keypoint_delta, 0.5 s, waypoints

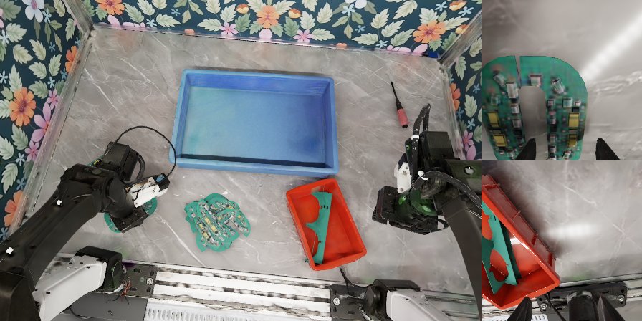R 324 670 149, 0 100 -1, 97 0 -26, 49. L -253 795 183, 0 100 -1, 60 -1 -80, 47. Camera 824, 2 92 38, 100 -2 0

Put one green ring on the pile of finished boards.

R500500500496500501504500499 L499511496500500496499500506
